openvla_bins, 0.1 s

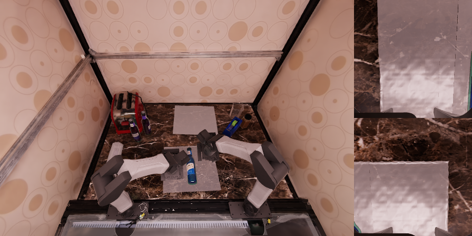R 178 263 903, -1 43 90, 100 -2 2, 69. L -23 342 833, 2 43 90, 100 -6 1, 68. Camera 876, 0 -64 -77

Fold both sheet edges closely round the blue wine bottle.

128 128 128 128 128 128 235 128 128 128 129 128 129 238
